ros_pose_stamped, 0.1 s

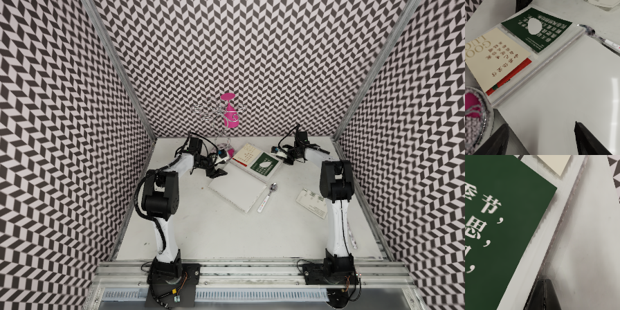R 569 -186 22, 43 51 -75, 90 -17 40, 0. L 439 118 102, 18 -78 -60, -98 -18 -6, 64. Camera -108 61 881, 63 1 -78, 0 -100 -1
right_pose: {position: {x: 0.5688, y: -0.1864, z: 0.0225}, orientation: {x: -0.679, y: -0.642, z: -0.353, w: 0.042}}
right_gripper: {position: 0.0000}
left_pose: {position: {x: 0.4392, y: 0.1178, z: 0.1017}, orientation: {x: 0.680, y: -0.583, z: 0.360, w: 0.263}}
left_gripper: {position: 0.0638}

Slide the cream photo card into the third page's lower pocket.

right_pose: {position: {x: 0.5639, y: -0.1730, z: 0.0298}, orientation: {x: -0.674, y: -0.642, z: -0.362, w: 0.034}}
left_gripper: {position: 0.0650}
